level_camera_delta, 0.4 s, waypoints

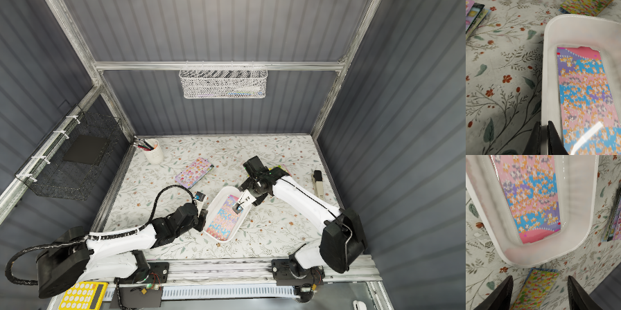R 58 742 387, -31 92 23, -70 -38 61, 57. L -124 810 340, 44 65 62, 86 -10 -50, 6. Camera 876, 0 77 64, 100 0 0

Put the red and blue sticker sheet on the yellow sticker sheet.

R463527469480493476514 L500500500500500500494
